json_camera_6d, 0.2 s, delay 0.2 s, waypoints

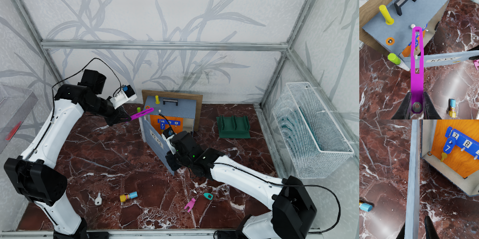R -34 137 825, -46 2 89, 78 -46 42, 14. L -204 -8 801, 53 28 80, 52 64 -56, 16. Camera 902, 2 -65 -76
{"right": {"position": [-0.034, 0.137, 0.825], "rotation": [-0.418, -0.887, -0.197, 0.782, -0.462, 0.419], "gripper": 0.014}, "left": {"position": [-0.204, -0.008, 0.801], "rotation": [0.670, -0.718, -0.190, 0.524, 0.638, -0.565], "gripper": 0.016}}

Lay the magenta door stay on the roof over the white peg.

{"right": {"position": [-0.034, 0.138, 0.825], "rotation": [-0.416, -0.887, -0.199, 0.782, -0.461, 0.419], "gripper": 0.014}, "left": {"position": [-0.154, -0.044, 0.820], "rotation": [0.631, -0.760, -0.156, 0.615, 0.613, -0.496], "gripper": 0.000}}
